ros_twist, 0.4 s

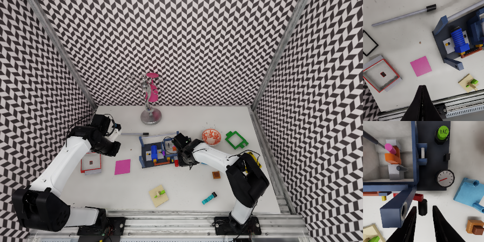R 287 -86 57, 27 5 -96, 16 -99 0, 32. L 286 266 166, 24 -6 -97, -25 -97 0, 0. Camera -107 -60 880, 63 0 -77, 0 -100 -1

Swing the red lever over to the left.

right_twist: {linear: {x: 0.001, y: 0.001, z: 0.002}, angular: {x: 0.01, y: 0.00, z: 0.00}}
right_gripper: {position: 0.027}
left_twist: {linear: {x: 0.000, y: 0.000, z: 0.000}, angular: {x: 0.00, y: 0.00, z: 0.00}}
left_gripper: {position: 0.000}
